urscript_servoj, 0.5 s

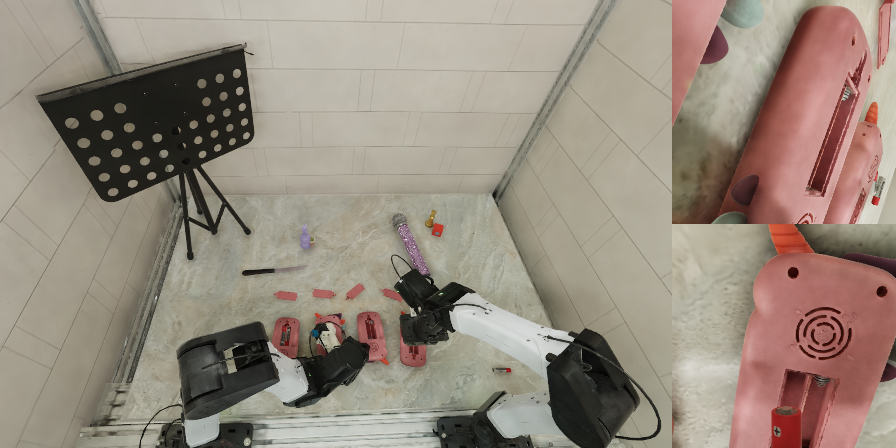R joints 33 81 47 -50 3 31, 208 -178 69, 12 1 -99, 5 -100 0, 9. L joints -69 106 32 38 -19 -103, 195 -54 32, 57 -60 -56, 40 -40 83, 0. Camera -106 53 902, 63 -4 -78, -3 -100 3
servoj([0.5789, 1.4139, 0.8216, -0.8658, 0.0438, 0.5357]) # right
rq_move(227) # right
servoj([-1.1965, 1.8556, 0.5566, 0.6676, -0.3364, -1.7965]) # left
rq_move(255) # left

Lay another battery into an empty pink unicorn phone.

servoj([0.7578, 1.8307, 1.2701, -1.0124, -0.0142, 0.6890]) # right
rq_move(255) # right
servoj([-1.1938, 1.8500, 0.5618, 0.6333, -0.3290, -1.7977]) # left
